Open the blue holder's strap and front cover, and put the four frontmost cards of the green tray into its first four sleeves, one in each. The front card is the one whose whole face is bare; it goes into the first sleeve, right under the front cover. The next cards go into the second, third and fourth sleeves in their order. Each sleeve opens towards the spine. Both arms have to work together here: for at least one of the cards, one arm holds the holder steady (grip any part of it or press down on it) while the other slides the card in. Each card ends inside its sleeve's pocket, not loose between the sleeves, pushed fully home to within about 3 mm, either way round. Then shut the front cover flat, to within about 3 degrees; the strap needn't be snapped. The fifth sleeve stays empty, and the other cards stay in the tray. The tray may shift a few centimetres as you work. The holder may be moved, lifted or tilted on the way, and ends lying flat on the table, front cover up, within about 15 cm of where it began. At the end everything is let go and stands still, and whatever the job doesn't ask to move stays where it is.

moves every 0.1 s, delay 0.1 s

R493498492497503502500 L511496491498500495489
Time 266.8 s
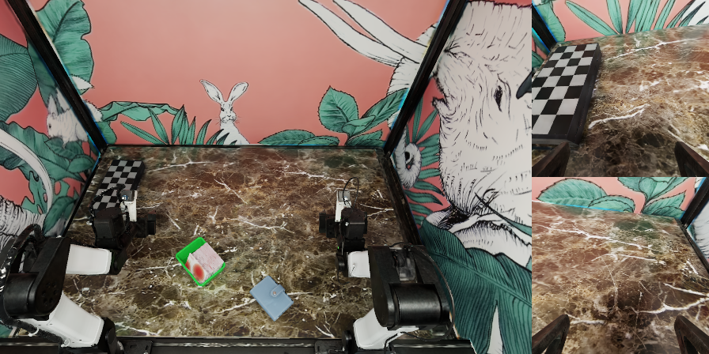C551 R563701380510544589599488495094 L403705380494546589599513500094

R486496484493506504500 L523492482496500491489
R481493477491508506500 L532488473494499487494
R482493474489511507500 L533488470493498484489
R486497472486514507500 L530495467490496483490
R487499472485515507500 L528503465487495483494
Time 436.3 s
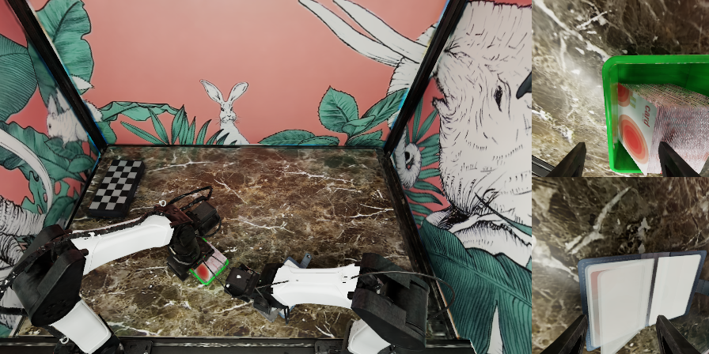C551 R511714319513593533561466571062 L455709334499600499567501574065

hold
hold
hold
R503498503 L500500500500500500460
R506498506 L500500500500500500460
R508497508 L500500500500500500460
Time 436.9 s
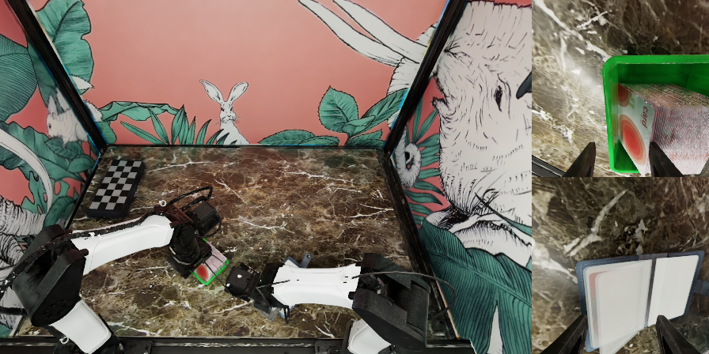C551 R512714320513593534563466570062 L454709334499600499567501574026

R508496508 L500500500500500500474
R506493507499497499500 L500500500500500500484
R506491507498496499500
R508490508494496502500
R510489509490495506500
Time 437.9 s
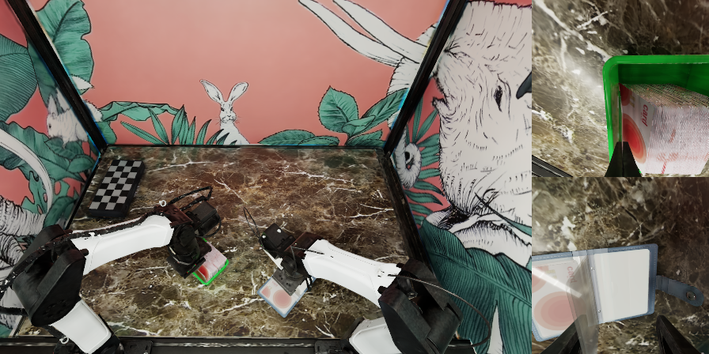C551 R525709333504598521571483568062 L454709334499600499567501574001

R495499506490489509500
R494501503492489507500
R495501503493491506500
R497501506494493506500
R497500507495494506500
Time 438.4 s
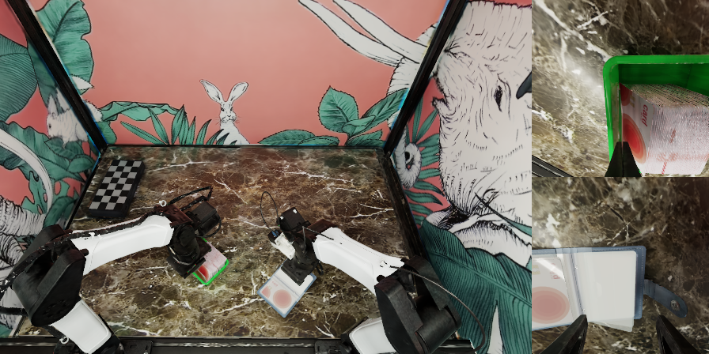C551 R528709336497599513569492572062 L454709334499600499567501574000

R496500506496494505500
R495499506496494505500
R495499507496495505500
R495499506496495505500
R494499503496495505500
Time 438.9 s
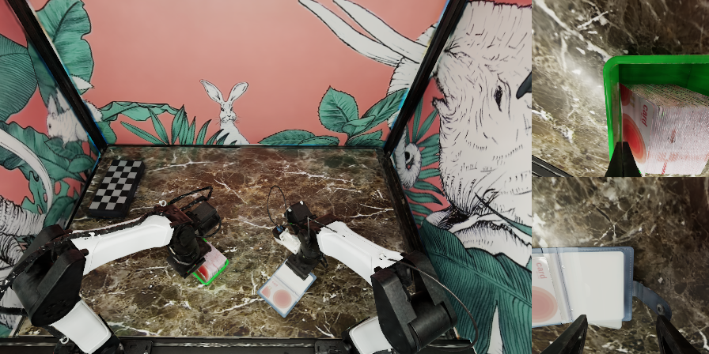C551 R531710339495599511568495573062 L454709334499600499567501574000

R492500501497495504500
R491499500497495504500
R491499500497496504500
R491499500497496504500
R491499500497496504500
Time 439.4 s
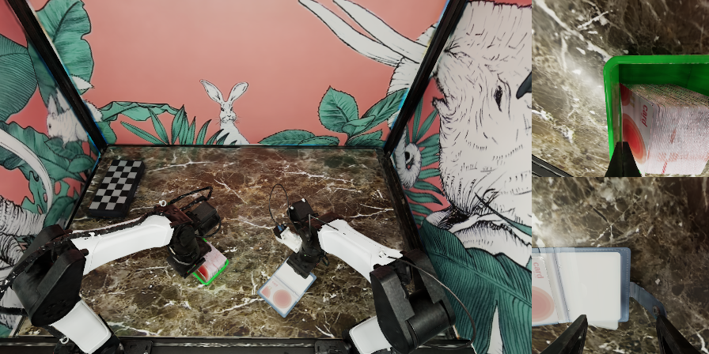C551 R530710340494599510567497574062 L454709334499600499567501574000

R493499499498497503500
R496500498498498502500
R498500498
hold
hold
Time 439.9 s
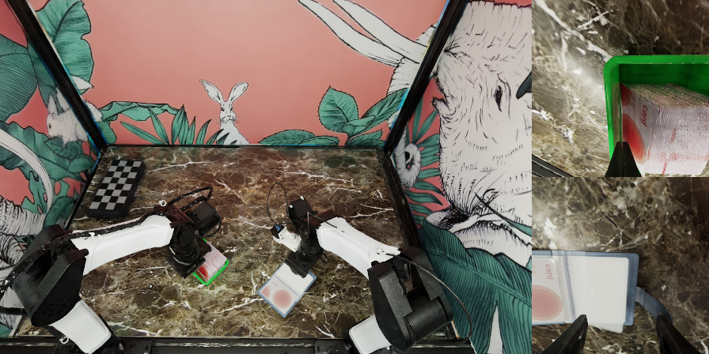C551 R529710339490599507565501576062 L454709334499600499567501574000

hold
hold
R499498499498508500500 L500494501
R498496497495515500500 L500488501
R496494496493521500500 L500478501
R496494493491524500500 L500468501501500499500
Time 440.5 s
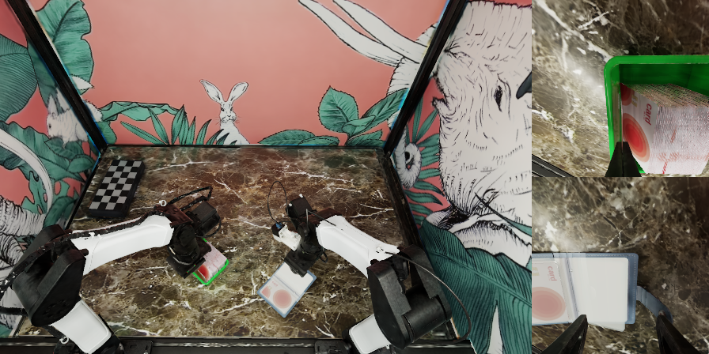C551 R528708340491599505571503570062 L454708334499600499567502574000

R496495491490527499500 L500459500502500497500
R496495488489527499500 L499453498503500497500
R495495488488528499500 L506458495506500494500
R495494487488528499500 L513466493508500492500
R495494487488528499500 L524479491511500489500
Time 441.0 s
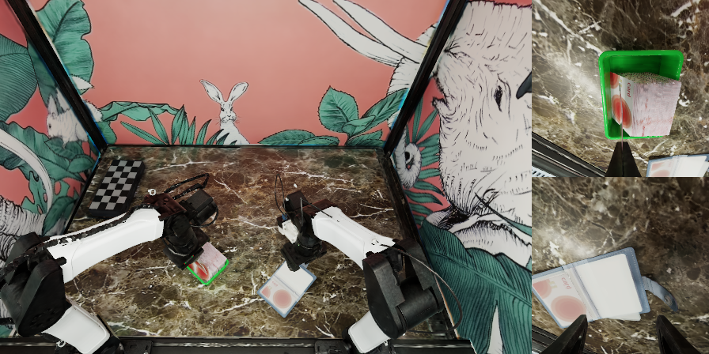C551 R527706339491600497589509544062 L456695336505600505567493574000

R495494487488528499500 L534488490514500487500
R495494487488528499500 L541496492517498484500
R495494487488528499500 L544497496519497482500
R496494487488528498500 L547495501521496480500
R496494488488528498500 L549492504522495478500
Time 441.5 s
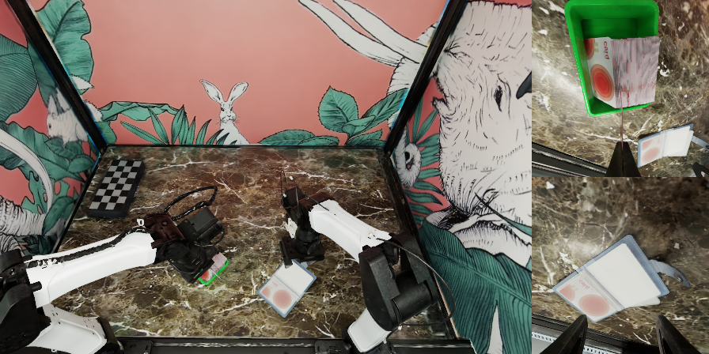C551 R525703336489599488598513513062 L468696329519596521568472568000

R496494488488528498532 L551491505523495477500
R496494488488528498532 L552489506523495476500
R496494488488527498517 L555490506523495475500
R497494489488527498500 L556490506522495475500
R498495491490522498500 L546490507517495479500
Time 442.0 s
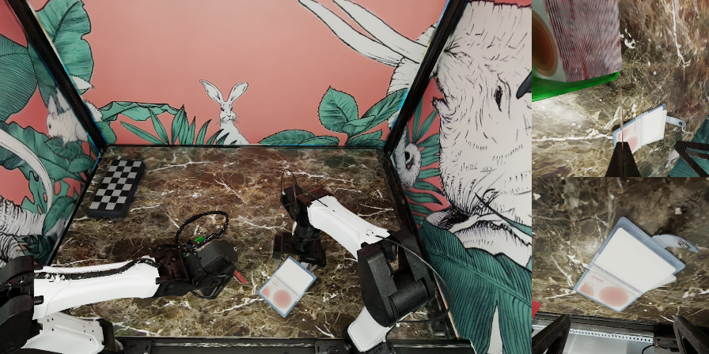C551 R523701334484597480597512481093 L485700327538582542560443557000

R499496491491521498500 L545494506516495480500
R499495491491521498500 L546495504516495480500
R499496492491519498500 L544497501515496481500
R499495492491520498500 L546498500515497481500
R498494493491521498500 L547495501516497479500
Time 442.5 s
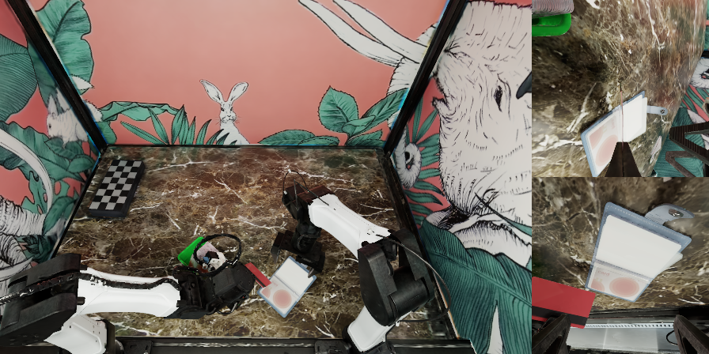C551 R522700332479595476591509460093 L499705326548568555550427547000

R499495493491519498500 L544493501515497480500
R499497493492517498500 L541492499514498480500
R499499493493514498500 L536488500513498482500
R500500492494512498500 L534487500512498483500
R500501492495510498500 L530486499511499485500
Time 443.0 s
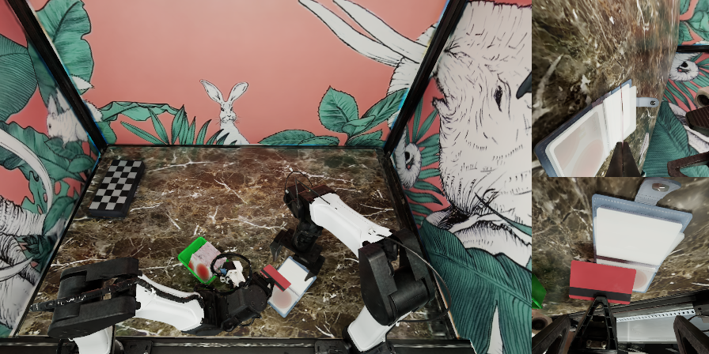C551 R521698331475593473582506444093 L511711325556553564539415536000

R501502492495509498500 L529483499509499486500
R502503492496507498500 L525480500508499487500
R501505492496506498500 L520480500506500489500
R501508491496506498500 L515482499504500491500
R500510491497506498500 L512485498503500493500
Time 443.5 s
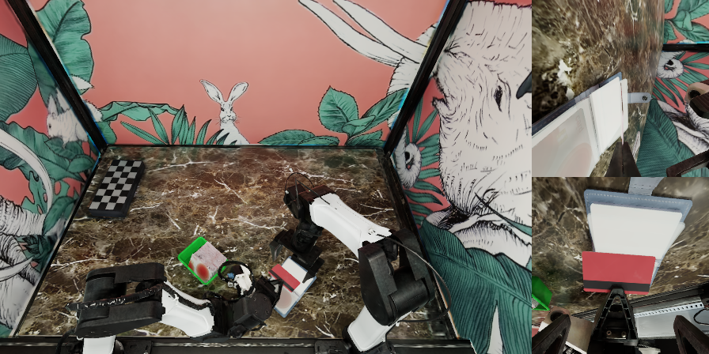C551 R520699330473592472578504438093 L516710325559544568532410531000

R499512491497505498500 L511487498502500494500
R499511492498505498500 L511488497502501495500
R499508493498504499500 L511489497502501495500
R499506493498503499500 L509490497502501496500
R499504494 L505494499501501497500
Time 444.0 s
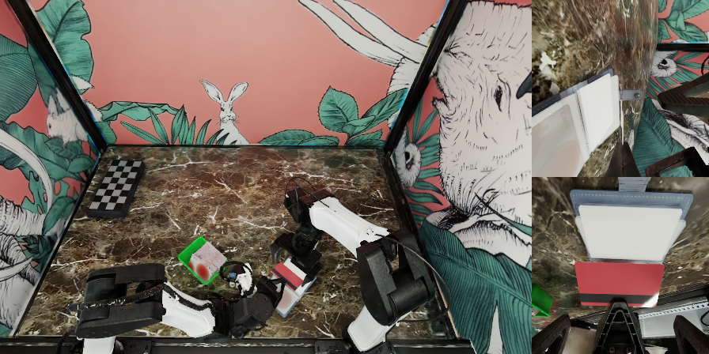C551 R520701330472592472575503434093 L518707325561540568528409529000

R500504494 L502498500
R501504493
R501504493
R501503494
R501501497
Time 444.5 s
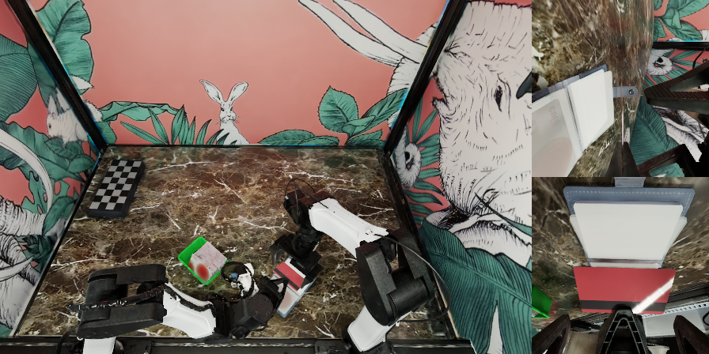C551 R520702328472591470575501433093 L519707325562539568527408528000

hold
hold
hold
R499502498
R497504497
R495505497500500501500
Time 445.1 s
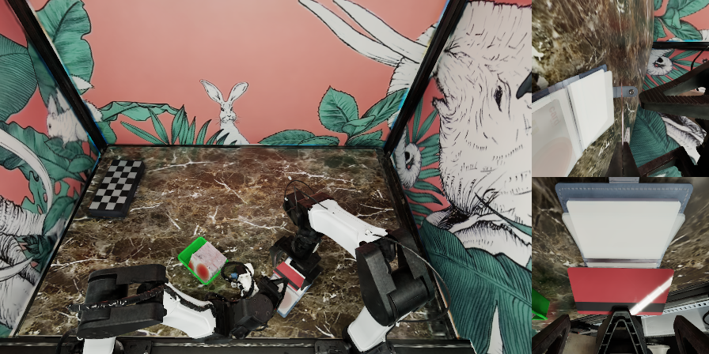C551 R519703327473591470574500433093 L519707325562539568527408528000

R495505498
R496504500
R496503500
R497503501
R498503500
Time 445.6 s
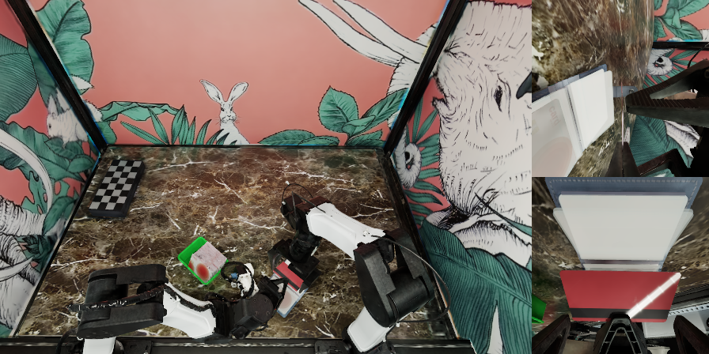C551 R519705327473592470574501433093 L519707325562539568527408528000

R498504500
R498503500
R498503500
R499503500
R499503500
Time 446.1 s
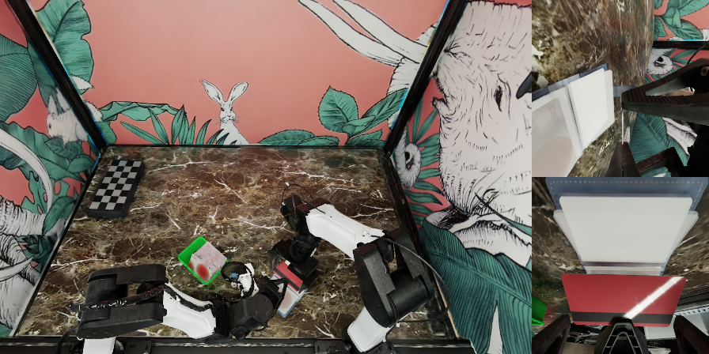C551 R518706327472592471574501433093 L519707324562539568527408528000

R499502500
R499502500
R499502499
hold
hold
hold
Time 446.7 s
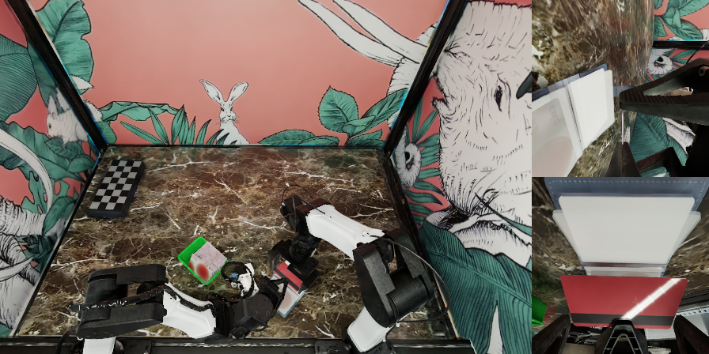C551 R518706327472591471574502433093 L519707324562539568527408528000

hold
hold
hold
hold
hold
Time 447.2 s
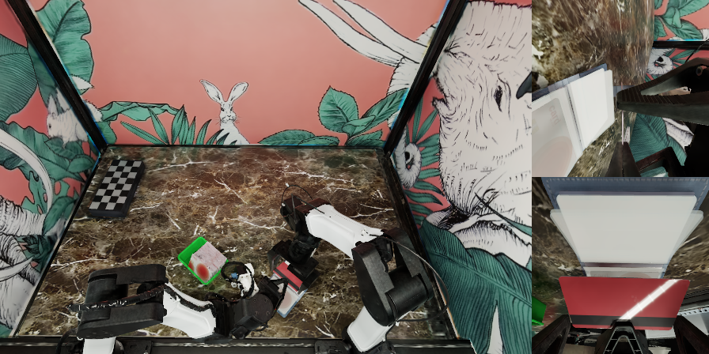C551 R518707326472591470574501433093 L519707324562539568527408528000

hold
hold
R500501500
hold
R500501500
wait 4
R500501500500500500488
R500500500500500500488
R500500500500500500493
hold
hold
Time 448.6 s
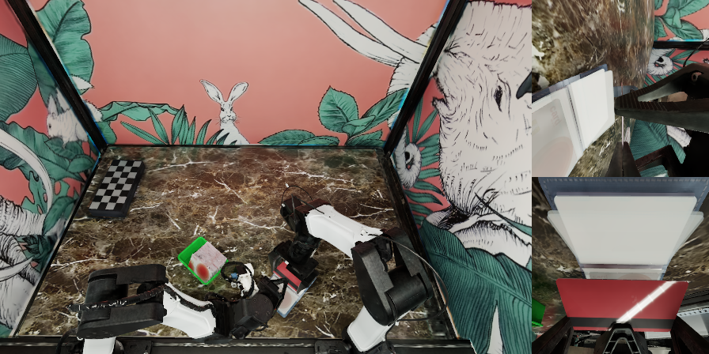C551 R518707326472591470574501433085 L519707324562539568527408528000

hold
R500500501500500500507
hold
hold
hold
L500500500500500500514
L500500500500500500508
L500499500500500500505
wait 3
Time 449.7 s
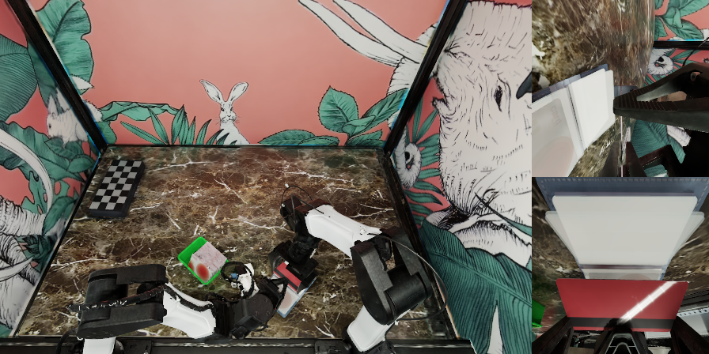C551 R518707326472591470574501433085 L519707324562539568527408528007

hold
L498498498500499500505
L496497496500499500505
R499500500 L490497490499500501500
R499501499502500499500 L485496484498501502500
R496508496507500494500 L482502478493502505495
R495515493511500490500 L481512476490504508495
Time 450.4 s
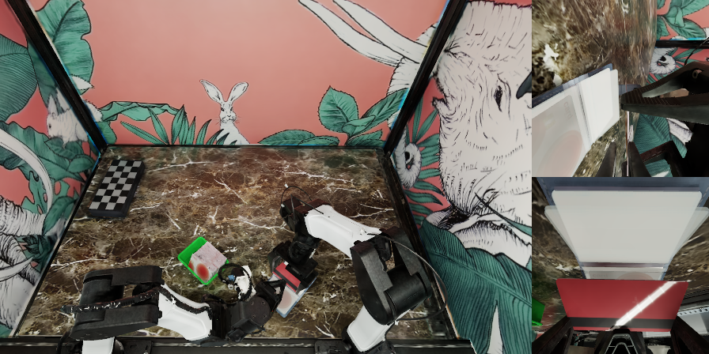C551 R517707326473591470575501434085 L515708321562543566531410529008

R496513493510500491500 L486512483491503507500
R498513496511502491500 L491515489492501505496
R499513501511504492500 L495515492494500503500
R499514499510503492500 L498514493494499501500
R499512500508503495500 L499515496496499501500
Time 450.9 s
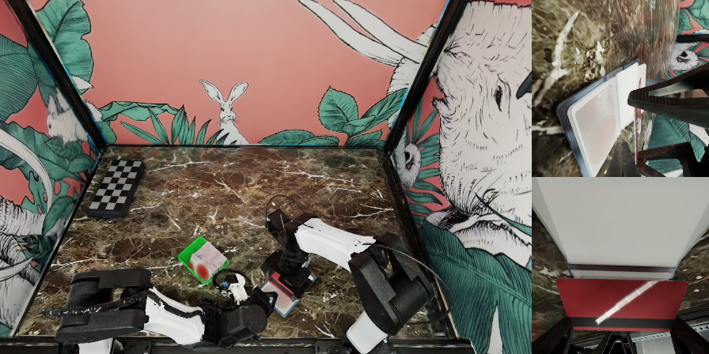C551 R515713321483596478577499436085 L511713316560553561539415536000

R500510503506503497500 L500517497497498501500
R501509503505503498500 L501515498
R501508502504502498500 L502510499
R502507500503501498500 L504506500499498497500
R503505500502501498500 L505506500499498497500
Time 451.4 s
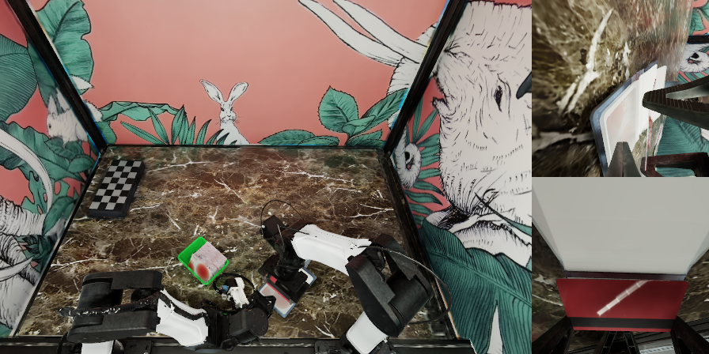C551 R514715322484597482576501435085 L510719316557556560541417538000

R503505500 L504508500499499497500
R503504499 L502508500
R504504499 L500507499
R504504499 L499507499
R503503499 L498507499
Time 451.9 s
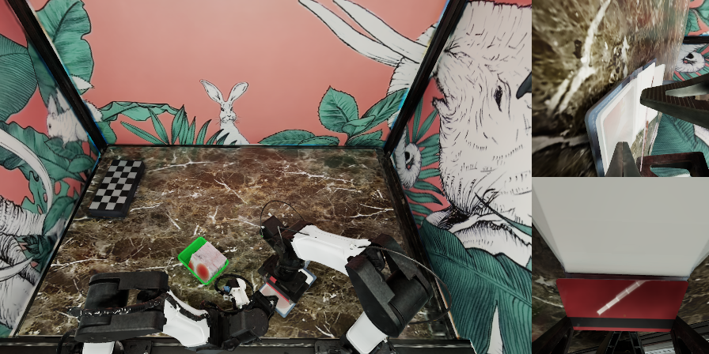C551 R514716322484597483576501434085 L512719316559553561538415538000

R502502500 L498507499
L498507499
L498507499
L498507499
L497507499
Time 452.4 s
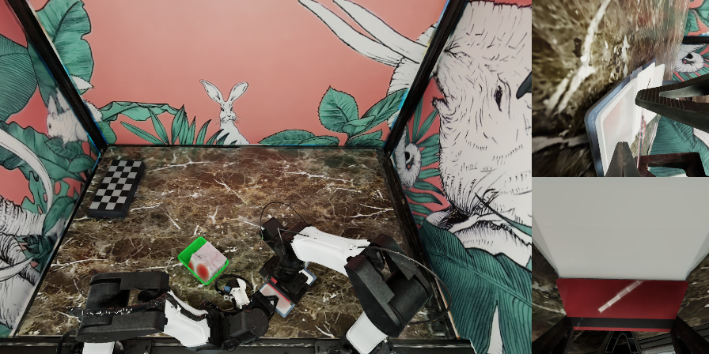C551 R514716322486598484575500434085 L512719316560553561536415538000

L497507499499500503500
L497507499499500503500
L497506499500500503500
L497506499500500503500
L497506499500500503500
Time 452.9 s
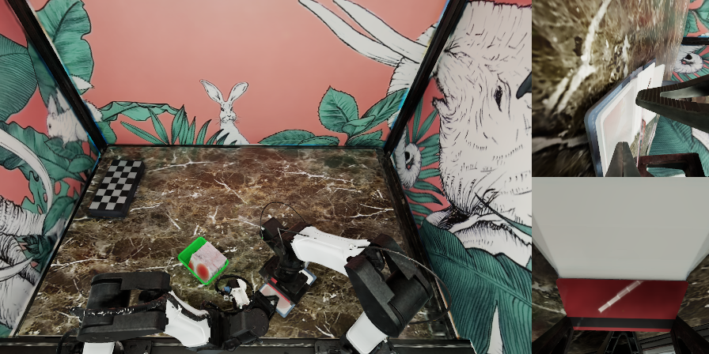C551 R514716322486598484575500434085 L512719316560552561535415538000

L497506499500500503500
L497505498499500503500
L497505498499501503500
L497505499
L496505499
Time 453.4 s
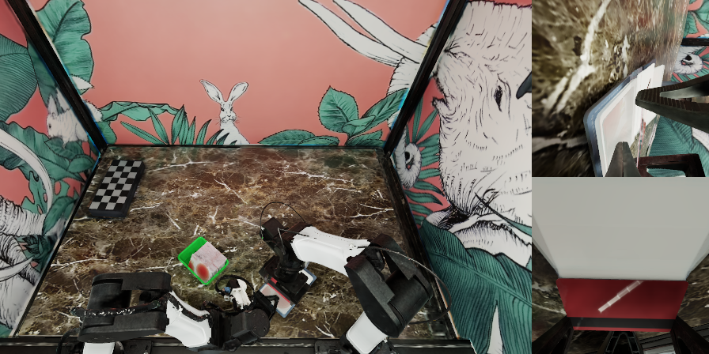C551 R514716322486598484575500434085 L512719317559552562536415538000

L496505499
L496505499
R499499499 L497505499
L497505499
R499501499 L497504499
R499503499 L497504498
R498504499 L497504498
R498505500 L497504498
R498504500 L497504498
R498504500 L497504498
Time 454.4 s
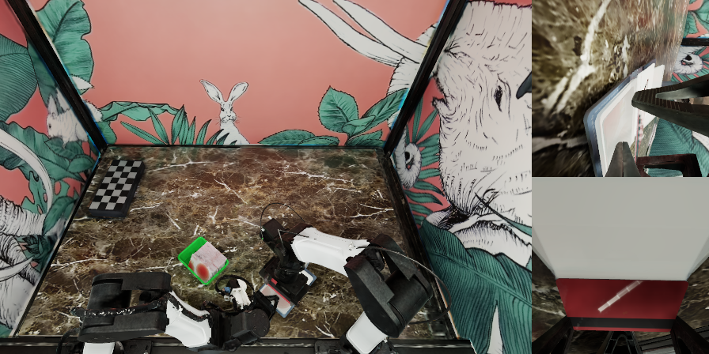C551 R515717322485598484575500434085 L512719317559552562536415538000

R498504500 L497504498
R498504500 L497504499
R499504500 L497504499
R499504499 L497504499
R499503499 L497504498
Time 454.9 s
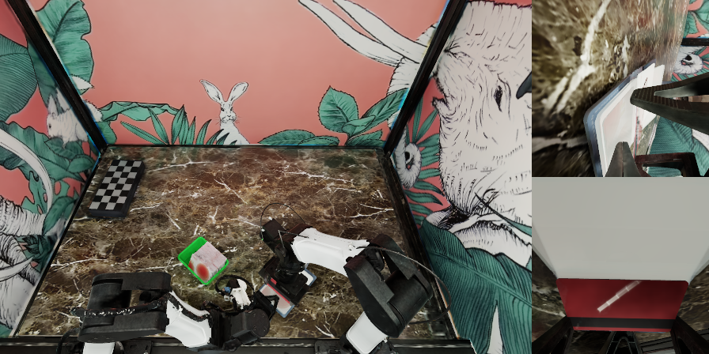C551 R514717322485598484575501434085 L512719317559552562536415538000

R499503499 L497504498
R500503499 L497504498
R500502499 L497504498
L497504498
L497504498
L497504499
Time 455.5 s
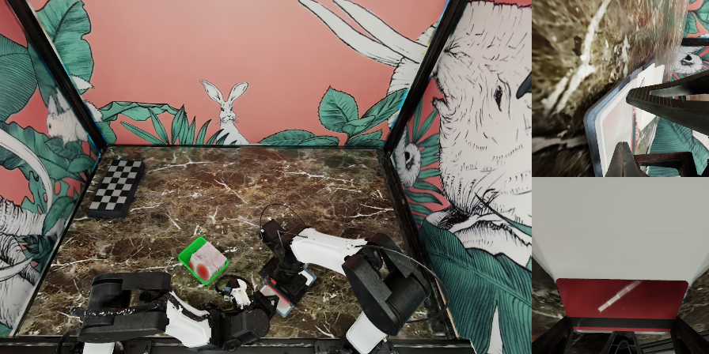C551 R514718322485598484575500434085 L512719317559552562536415538000

L497504499
L497504499
L497504498
L497504498
R502500502 L497504498
R504500503 L497504499
R506500504 L497504499
R507500505 L497504498
R507500505 L497504498
R505500503 L497504498
R504500501 L497504499
R503500501 L497504498
R503500501 L497504499
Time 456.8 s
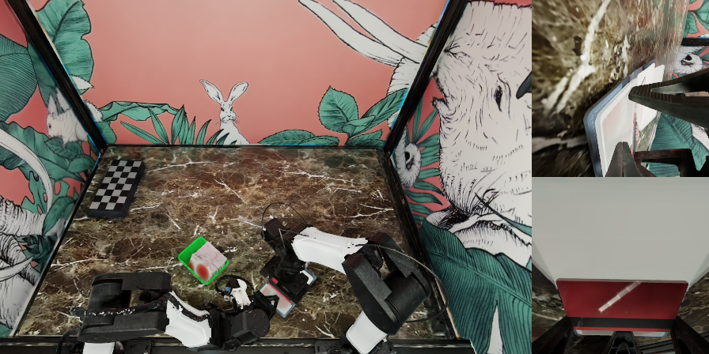C551 R515718322485598484575500434085 L512719317559552562536415538000

R503500501 L497504498
R503500501 L497504499
R503500501 L497504498
R503500501 L497504498
R503500501 L497504498
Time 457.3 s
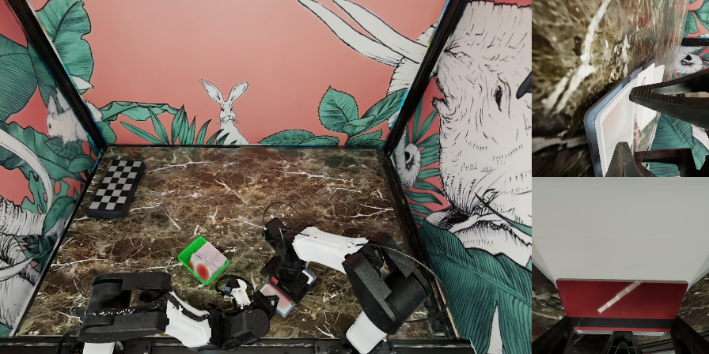C551 R515718322484597483575501434085 L512719317559552562536415538000

R502500501 L497504499
R502500501 L497504499
R502500501 L497504498
R502500501 L497504498
R502500501 L497504498
L497504499
L497504499
L497504498
L497504498
L497504498
R502500501 L497504499
R502499502 L497504498
R502499502 L497504498
R502499502 L497504498
R503501504503501498500 L497504499
R504502506505501496500 L497504499
R505503508507501494500 L497504498
R506504510509501493500 L497504498
R508504513509501493500 L497504498
